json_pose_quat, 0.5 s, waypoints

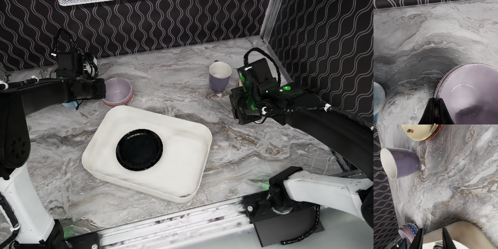R 280 -244 145, 62 7 -78, -78 -9 -62, 24. L 498 170 81, 61 -24 -75, -25 -96 10, 8. Camera -128 1 723, 54 -13 -84, -23 -97 0
{"right": {"position": [0.280, -0.244, 0.145], "rotation": [0.245, -0.704, 0.630, -0.219], "gripper": 0.024}, "left": {"position": [0.498, 0.170, 0.081], "rotation": [0.090, 0.931, -0.100, 0.340], "gripper": 0.008}}

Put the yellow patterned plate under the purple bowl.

{"right": {"position": [0.338, -0.388, 0.067], "rotation": [0.182, -0.589, 0.753, -0.228], "gripper": 0.025}, "left": {"rotation": [0.090, 0.930, -0.101, 0.341], "gripper": 0.000}}
